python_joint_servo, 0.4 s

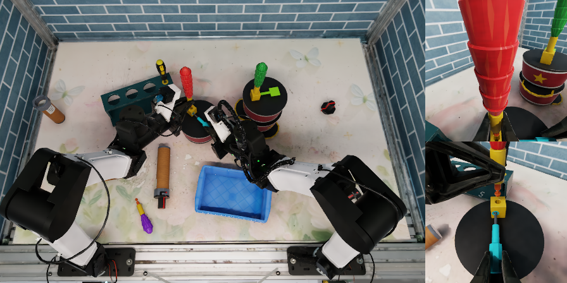R joints 39 104 42 38 -5 -3, 359 3 85, 65 64 -41, 70 -71 0, 13. L joints -23 105 41 56 22 4, 413 60 141, 69 -71 -15, -71 -70 0, 14. Camera 10 -12 845, 37 1 -93, 0 -100 -1
right.servo_j([0.678, 1.811, 0.733, 0.656, -0.095, -0.046])
right.gripper.move(0.013)
left.servo_j([-0.393, 1.838, 0.714, 0.971, 0.391, 0.062])
left.gripper.move(0.014)

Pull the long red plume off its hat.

right.gripper.move(0.000)
left.servo_j([-0.379, 1.845, 0.727, 0.969, 0.405, 0.064])
left.gripper.move(0.012)
